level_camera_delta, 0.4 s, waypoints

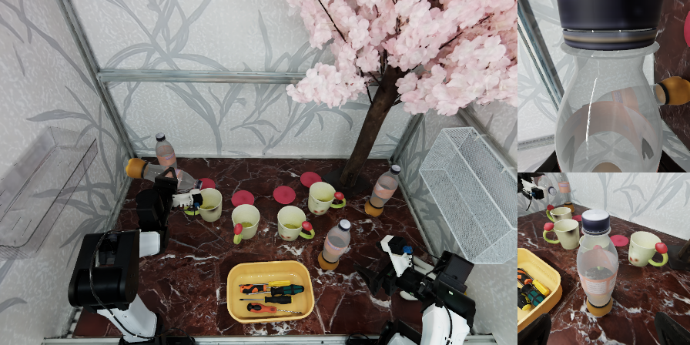R 312 700 335, -59 36 72, 77 -2 64, 94. L -272 698 601, 2 8 100, -21 98 -7, 62. Camera 886, 2 74 67, 100 -2 0

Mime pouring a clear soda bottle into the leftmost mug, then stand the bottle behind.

R489507498509502508501 L500500500500500500459
